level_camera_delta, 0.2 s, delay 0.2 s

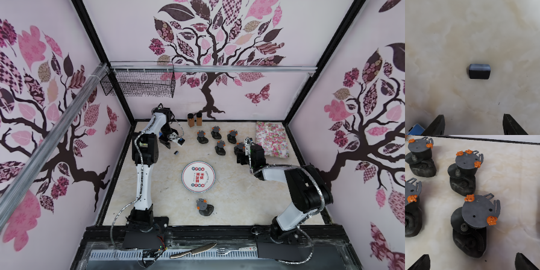R 256 825 537, -14 57 81, 99 1 16, 81. L -185 832 605, 14 99 -7, -53 1 -85, 56. Camera 903, 1 78 63, 100 -1 0

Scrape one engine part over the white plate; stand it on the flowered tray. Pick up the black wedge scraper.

R498499501500499500499 L500501495497500500499
